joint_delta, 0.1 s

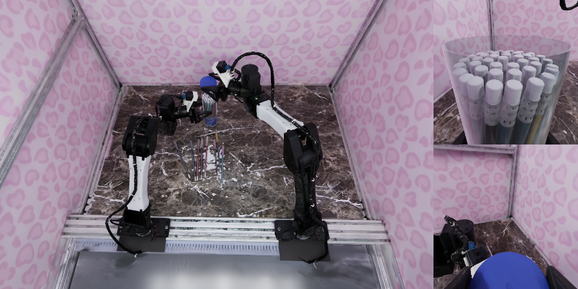R joints 26 122 102 14 -41 -9, 504 59 278, 38 92 -11, 92 -38 6, 69. L joints -8 137 80 58 69 0, 502 68 120, 22 -98 0, -98 -22 0, 63. Camera -163 -3 963, 49 3 -87, 2 -100 -2

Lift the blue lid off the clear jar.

R500525493467500496459 L500498497481496504459
